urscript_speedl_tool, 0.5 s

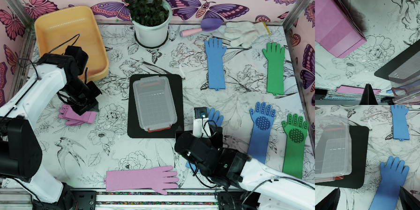R 125 738 218, -7 66 74, 100 -1 10, 91. L -205 767 296, 27 95 -13, 76 -13 63, 0. Camera 864, 1 93 38, 100 -1 0

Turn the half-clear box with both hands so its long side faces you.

speedl(in_tool([-0.031, -0.110, 0.010, 0.09, -0.14, -0.08]), a=5) # right
rq_move(0) # right
speedl(in_tool([-0.010, 0.056, 0.000, 0.00, 0.10, 0.36]), a=5) # left
rq_move(255) # left
